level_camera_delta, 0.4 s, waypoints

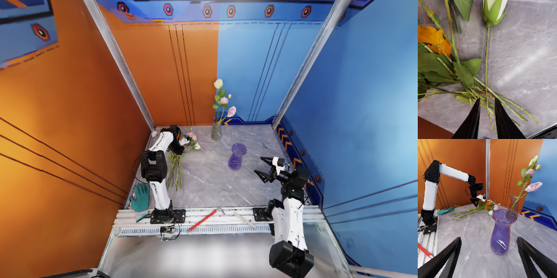R 272 626 336, -83 2 56, 56 -1 83, 93. L -222 786 522, 9 99 8, 76 -2 -66, 24. Camera 878, -1 77 64, 100 1 0

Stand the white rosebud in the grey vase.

R500500500500500500501 L514566520506501495499
